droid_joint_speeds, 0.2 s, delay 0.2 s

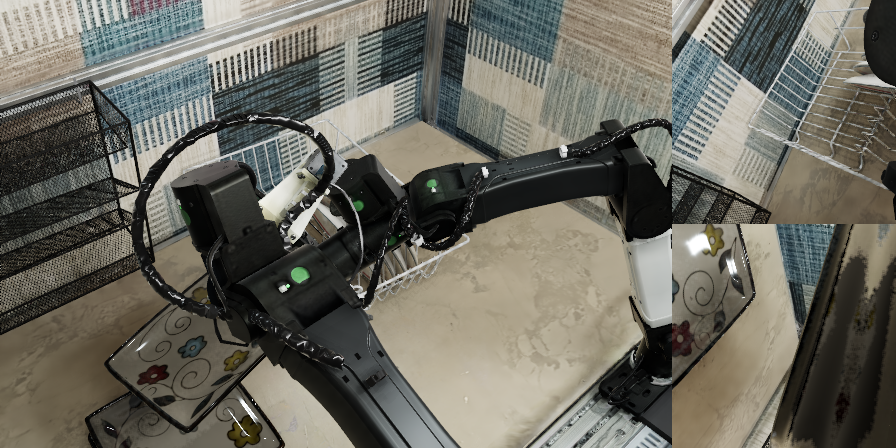R joints 54 113 100 -18 -12 -98, 320 184 243, 33 80 -51, 19 47 86, 7. L joints 0 64 86 -48 39 59, 298 199 415, 70 -63 -35, -67 -40 -62, 29. Camera -191 520 910, 57 -49 -66, -65 -76 1

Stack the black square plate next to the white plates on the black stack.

[0.13, 0.25, -0.14, 0.46, 0.25, -0.09, 1.00, -0.08, 0.16, 0.23, -0.07, 0.00, -0.43, 0.70]
